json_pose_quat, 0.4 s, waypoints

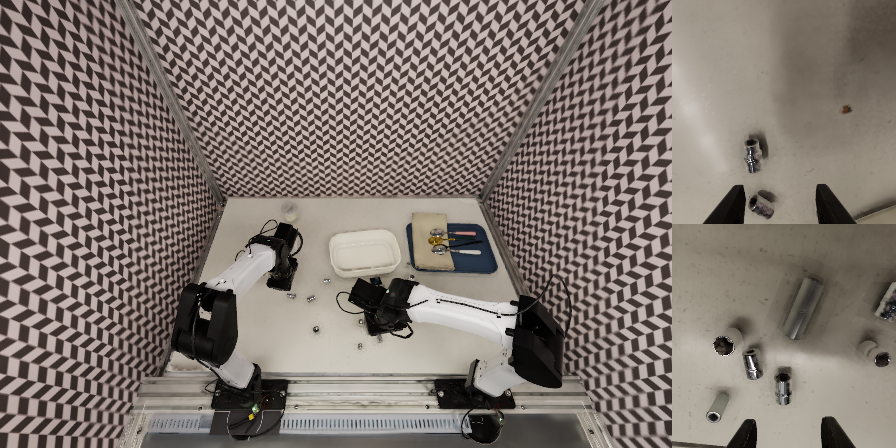R 160 -62 81, 14 1 -99, 16 -99 2, 36. L 302 229 73, 13 1 -99, 97 -22 12, 41. Camera -111 55 882, 63 1 -78, 0 -100 -2
{"right": {"position": [0.160, -0.062, 0.081], "rotation": [0.003, 0.994, 0.083, 0.068], "gripper": 0.036}, "left": {"position": [0.302, 0.229, 0.073], "rotation": [0.036, 0.778, 0.625, 0.055], "gripper": 0.041}}

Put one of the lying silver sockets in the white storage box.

{"right": {"position": [0.139, -0.060, 0.070], "rotation": [0.001, 0.997, 0.080, -0.005]}, "left": {"position": [0.283, 0.227, 0.068], "rotation": [-0.004, 0.737, 0.676, -0.005], "gripper": 0.040}}
